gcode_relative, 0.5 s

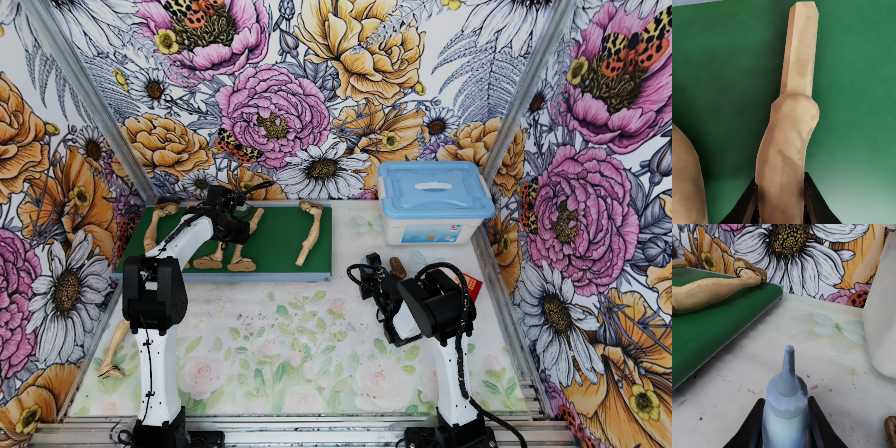R 455 -144 42, 92 33 -20, 35 -94 7, 29. L 553 237 71, 45 -15 -88, -20 -98 7, 29. Camera -104 -49 901, 65 -1 -76, -1 -100 0

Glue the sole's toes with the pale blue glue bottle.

T1 G91 G1 X0.3 Y-0.5 Z0.2 A-0.1 B0.0 C-0.1 S26.2
T2 G91 G1 X0.4 Y-0.5 Z0.0 A0.0 B-0.1 C-0.1 S0.0
